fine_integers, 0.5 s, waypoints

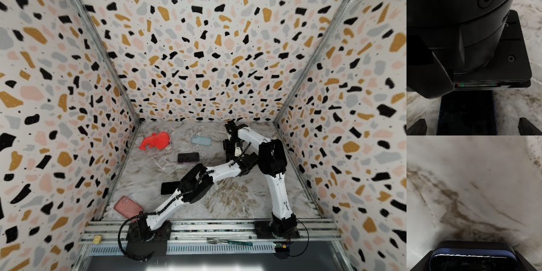R 468 -150 15, 14 -1 -99, 1 -100 1, 74. L 390 -159 60, 81 0 -58, 0 -100 0, 89. Camera -54 61 794, 64 -2 -77, -1 -100 1
46793,-15015,1453,31255,179,2177,7440,39000,-15922,5993,27942,-65,14353,8892

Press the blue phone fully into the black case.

47206,-14967,1514,31244,164,2452,5658,38235,-15590,6752,28175,21,14502,8894
